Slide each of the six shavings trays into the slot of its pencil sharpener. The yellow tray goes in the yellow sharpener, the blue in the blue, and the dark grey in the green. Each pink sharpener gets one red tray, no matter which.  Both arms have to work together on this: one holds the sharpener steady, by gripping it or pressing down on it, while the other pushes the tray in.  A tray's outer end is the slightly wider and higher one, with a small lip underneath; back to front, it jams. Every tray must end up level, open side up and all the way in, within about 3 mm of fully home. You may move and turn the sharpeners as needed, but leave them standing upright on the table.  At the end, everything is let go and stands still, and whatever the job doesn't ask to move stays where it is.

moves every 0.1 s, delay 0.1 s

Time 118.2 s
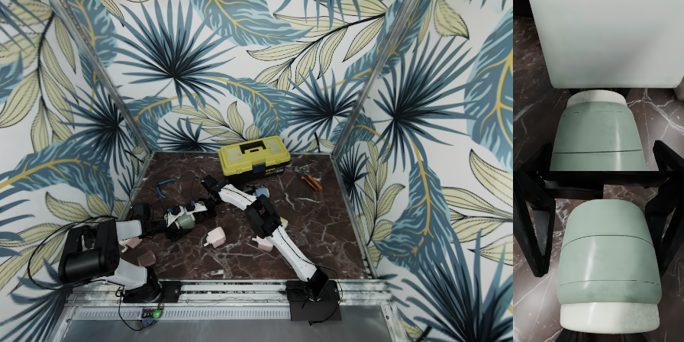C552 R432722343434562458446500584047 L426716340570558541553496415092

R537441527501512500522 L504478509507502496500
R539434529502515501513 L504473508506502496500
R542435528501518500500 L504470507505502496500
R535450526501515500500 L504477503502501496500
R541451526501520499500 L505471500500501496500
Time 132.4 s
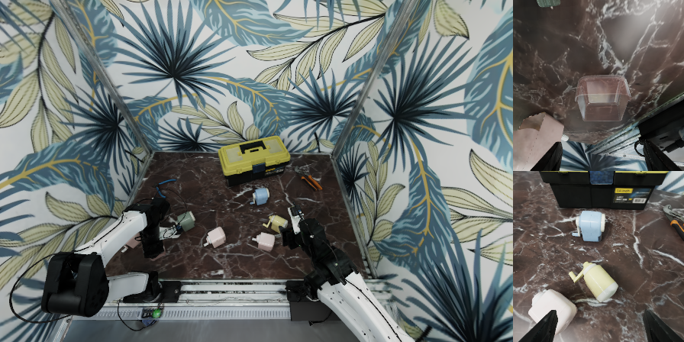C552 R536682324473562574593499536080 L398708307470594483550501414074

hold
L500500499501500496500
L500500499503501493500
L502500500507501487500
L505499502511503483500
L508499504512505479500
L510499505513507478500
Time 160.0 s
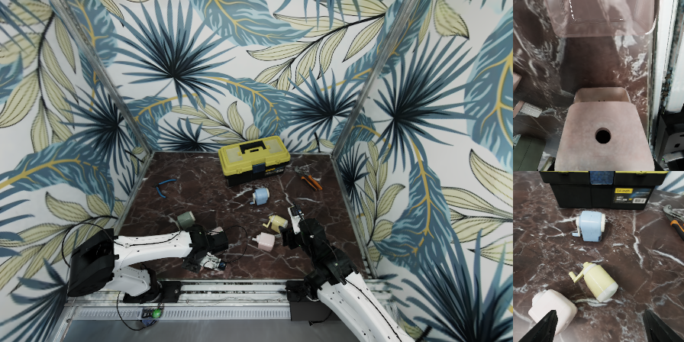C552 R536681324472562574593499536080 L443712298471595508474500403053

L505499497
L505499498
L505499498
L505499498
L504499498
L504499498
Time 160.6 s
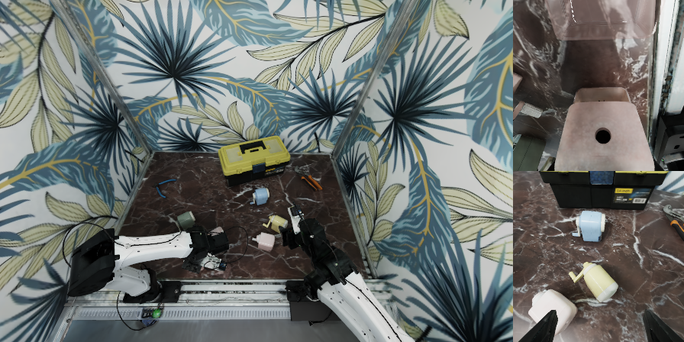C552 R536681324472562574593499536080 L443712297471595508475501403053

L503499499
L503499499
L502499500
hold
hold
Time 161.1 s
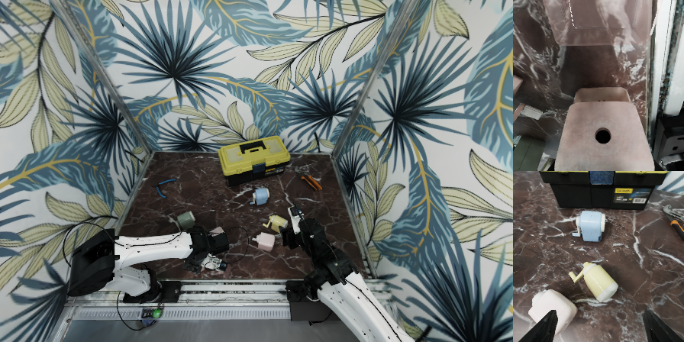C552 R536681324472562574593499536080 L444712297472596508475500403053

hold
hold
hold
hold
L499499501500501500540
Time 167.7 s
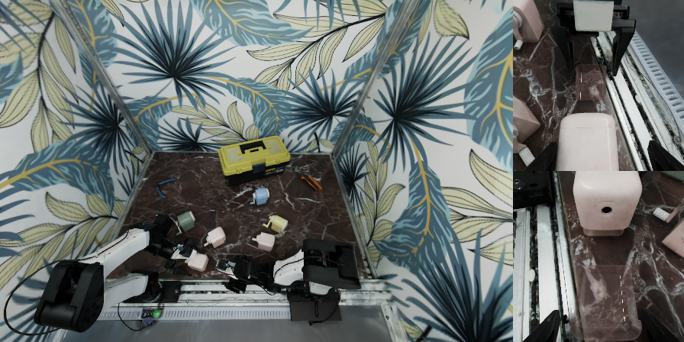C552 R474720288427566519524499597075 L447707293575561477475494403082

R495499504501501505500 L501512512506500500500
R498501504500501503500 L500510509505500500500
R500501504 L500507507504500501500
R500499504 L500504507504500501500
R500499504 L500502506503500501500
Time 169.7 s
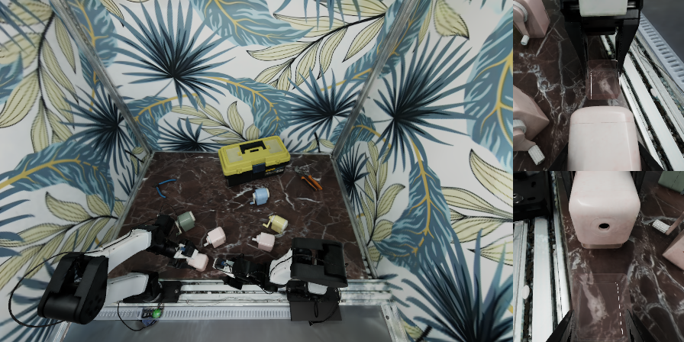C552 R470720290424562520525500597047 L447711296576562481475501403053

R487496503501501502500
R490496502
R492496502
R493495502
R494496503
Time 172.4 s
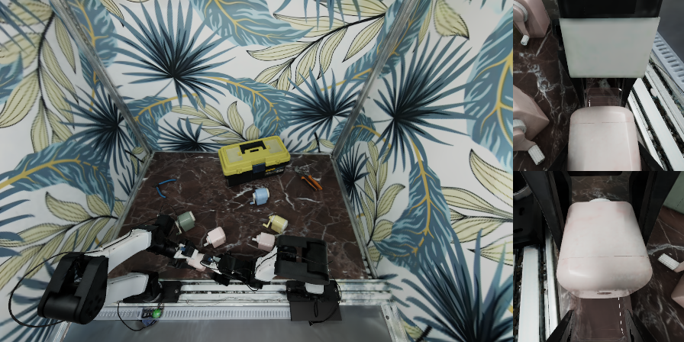C552 R457720293423560522527499596048 L447711296576562481475500403053

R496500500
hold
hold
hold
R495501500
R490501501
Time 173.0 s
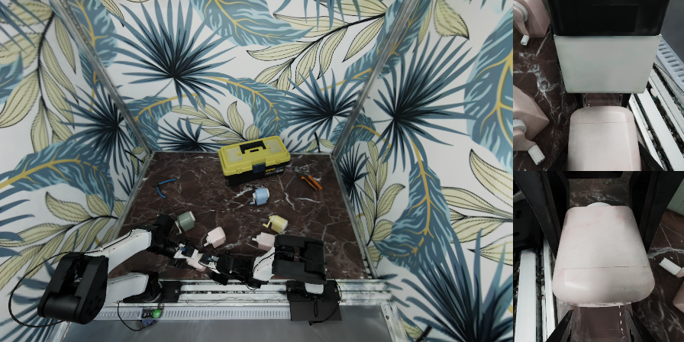C552 R456720294423560522527499596048 L447711296576562481475500403053

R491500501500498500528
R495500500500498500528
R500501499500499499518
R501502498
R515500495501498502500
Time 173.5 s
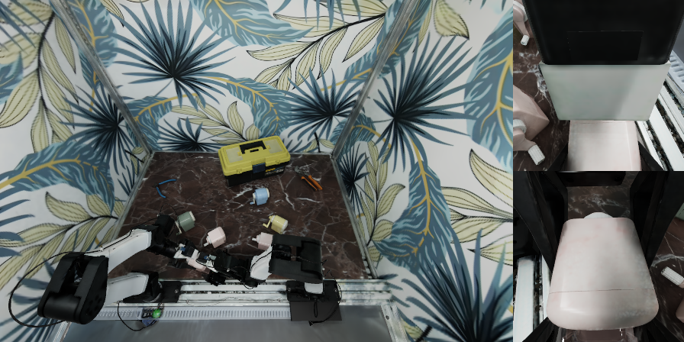C552 R453720294423560522527499596075 L447711296576562481475500403053

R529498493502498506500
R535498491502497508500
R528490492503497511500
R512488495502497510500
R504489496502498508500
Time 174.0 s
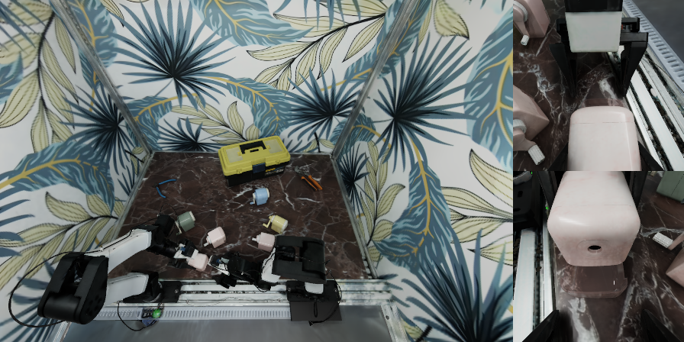C552 R464723293421557522526499596075 L447711296576562481475500403053

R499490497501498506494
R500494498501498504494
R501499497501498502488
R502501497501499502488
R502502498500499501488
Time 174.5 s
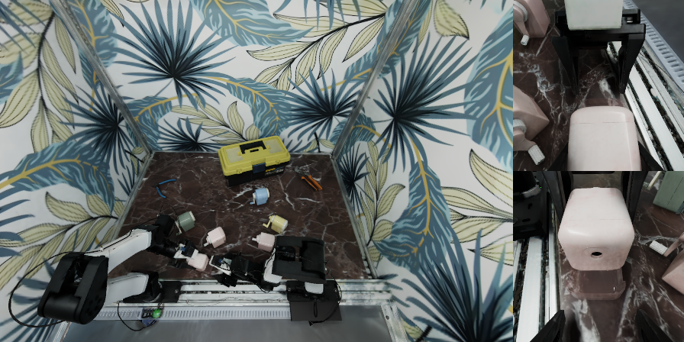C552 R463720293418553522525500597063 L447711296576562481475500403053

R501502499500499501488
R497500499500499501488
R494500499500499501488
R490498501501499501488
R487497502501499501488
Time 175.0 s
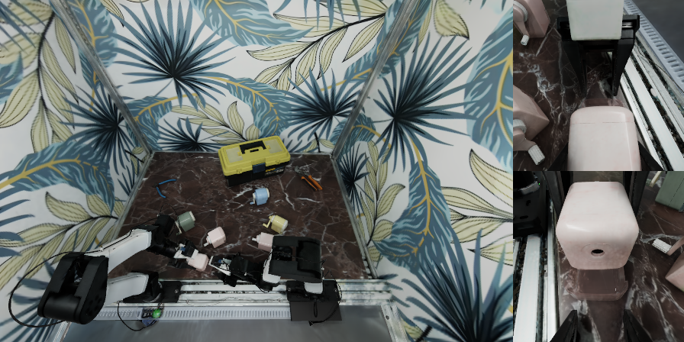C552 R462721293418553522525500597040 L447711296576562481475500403053

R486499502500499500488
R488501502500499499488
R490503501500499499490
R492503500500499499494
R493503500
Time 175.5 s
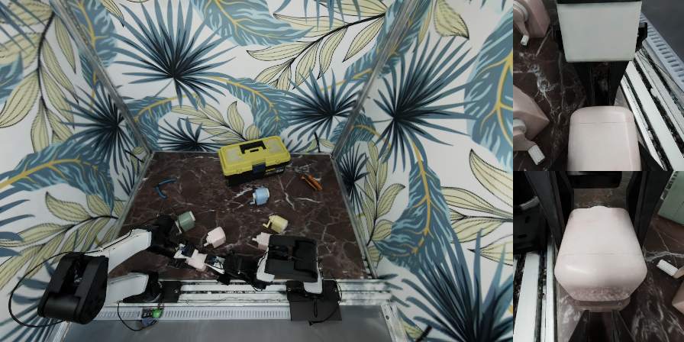C552 R456720294417551522525500597020 L447711296576562481475500403053

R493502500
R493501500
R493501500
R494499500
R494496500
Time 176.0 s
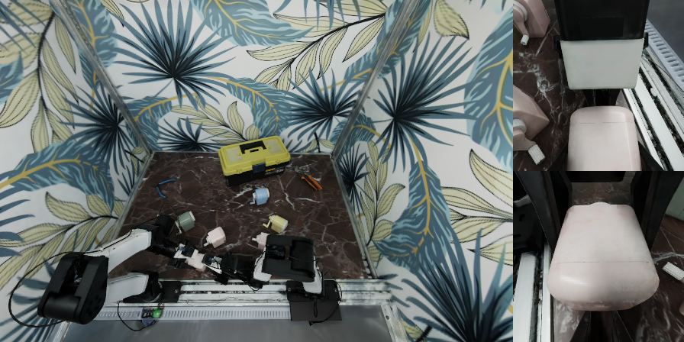C552 R455722294418554521525500597019 L447711296576563481475500403053

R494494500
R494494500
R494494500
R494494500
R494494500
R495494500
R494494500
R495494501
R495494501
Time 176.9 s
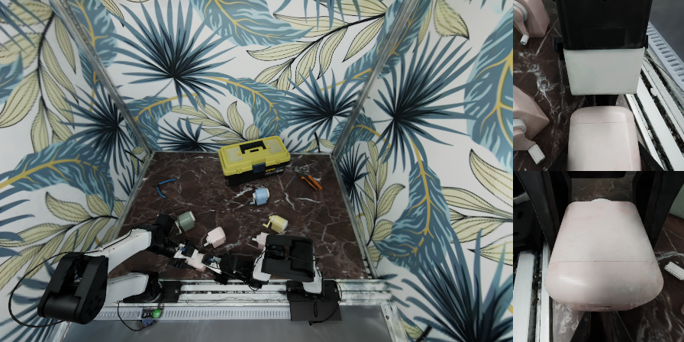C552 R455722294419554521524499597019 L447711296575563481475500403053

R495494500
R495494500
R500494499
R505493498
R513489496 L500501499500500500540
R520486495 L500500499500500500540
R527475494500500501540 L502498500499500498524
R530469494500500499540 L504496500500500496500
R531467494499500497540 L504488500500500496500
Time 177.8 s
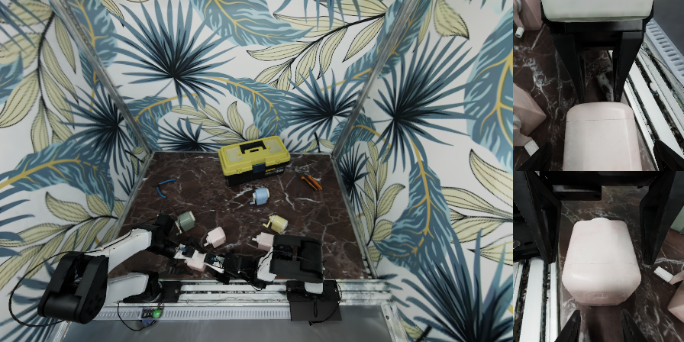C552 R456714294415549521524500597048 L446712296573565480475499403092

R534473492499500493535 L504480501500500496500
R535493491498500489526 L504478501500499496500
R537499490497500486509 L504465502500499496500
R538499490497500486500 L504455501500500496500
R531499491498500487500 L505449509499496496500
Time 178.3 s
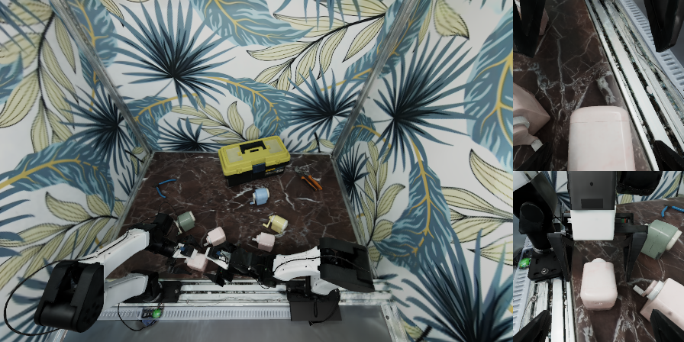C552 R462695293413543522524500597093 L446707296573566481475500403093

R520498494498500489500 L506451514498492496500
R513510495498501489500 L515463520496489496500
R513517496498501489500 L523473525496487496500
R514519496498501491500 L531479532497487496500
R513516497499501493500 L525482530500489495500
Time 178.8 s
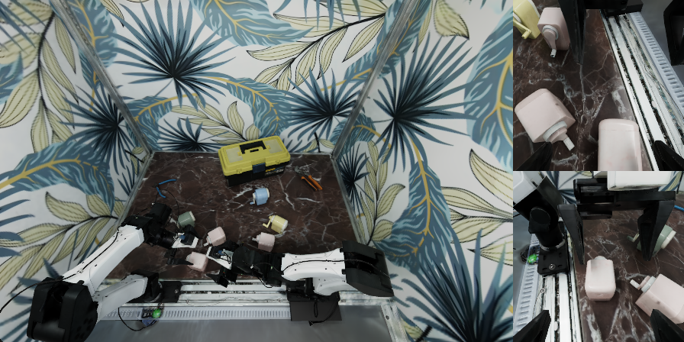C552 R465690292415548521524500597093 L449695302574566487484499401093

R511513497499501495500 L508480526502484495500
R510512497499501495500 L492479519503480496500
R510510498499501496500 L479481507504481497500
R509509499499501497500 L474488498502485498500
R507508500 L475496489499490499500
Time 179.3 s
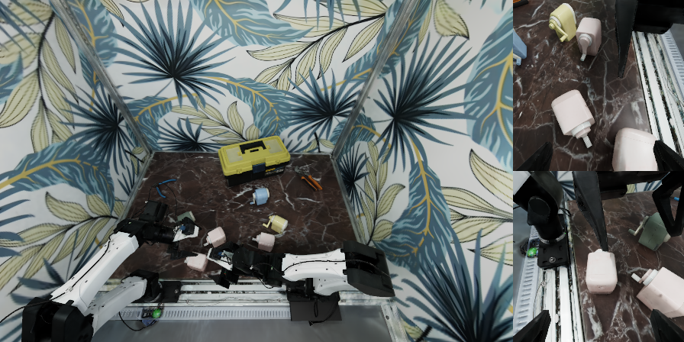C552 R466691291416551520523499597093 L449689309577564505505502400093

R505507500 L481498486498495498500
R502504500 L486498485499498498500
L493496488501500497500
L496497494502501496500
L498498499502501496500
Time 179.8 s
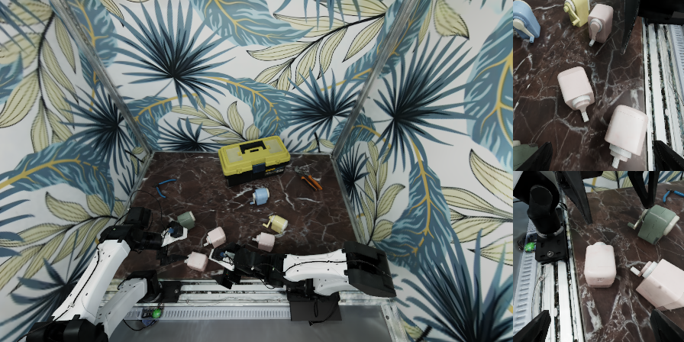C552 R468693291417553521524500597093 L440689306574566512517499401093

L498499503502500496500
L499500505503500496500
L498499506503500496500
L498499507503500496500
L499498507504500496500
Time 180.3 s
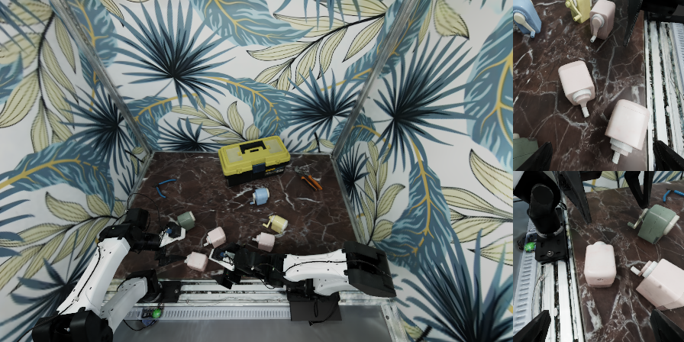C552 R468694291417553521524500597093 L438691306574566513518498402093

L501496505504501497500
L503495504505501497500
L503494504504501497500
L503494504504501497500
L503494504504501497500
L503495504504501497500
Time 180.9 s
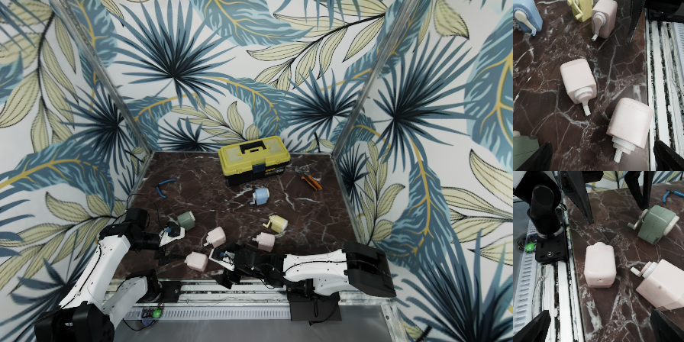C552 R468693291417552521524500597093 L437692307575565513518498402093

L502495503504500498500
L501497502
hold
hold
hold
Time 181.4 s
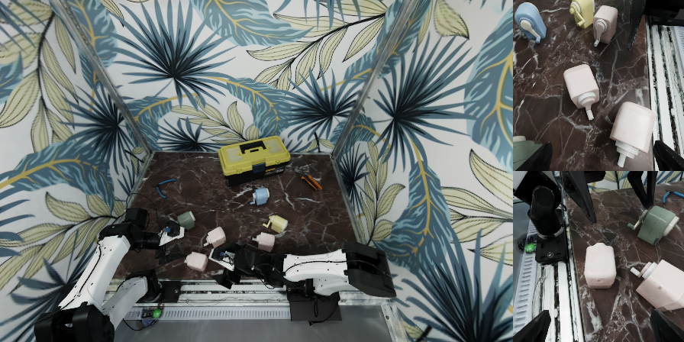C552 R468693291417552521524500597093 L438691308576563514518501402093

hold
hold
hold
hold
hold
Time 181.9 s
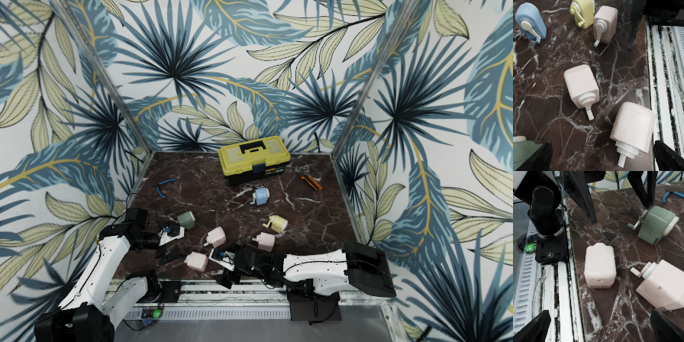C552 R468693291417552521524500597093 L438691308576563515518501402093

hold
hold
hold
hold
hold
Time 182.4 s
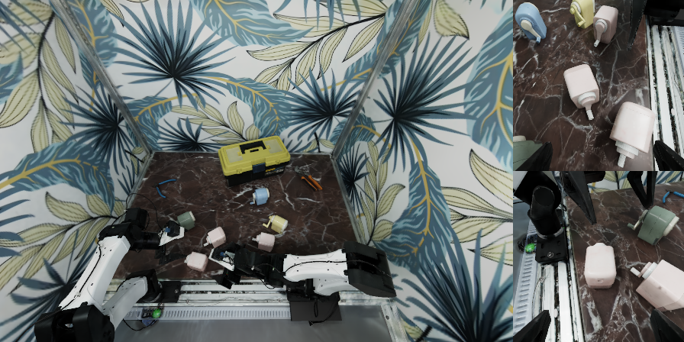C552 R468693291417552521524500597093 L438691308576563515518501402093

hold
hold
hold
hold
hold
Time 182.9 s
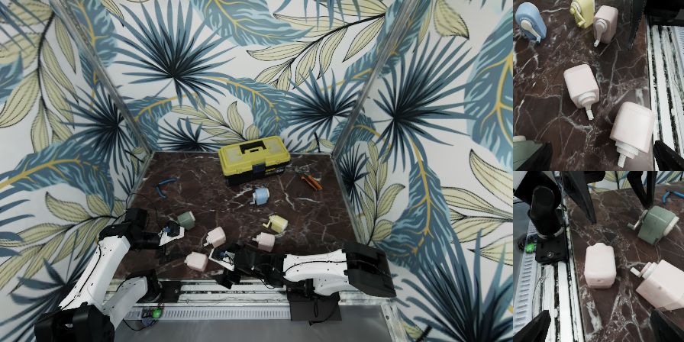C552 R468693291417552521524500597093 L438691308576563515518501402093

done
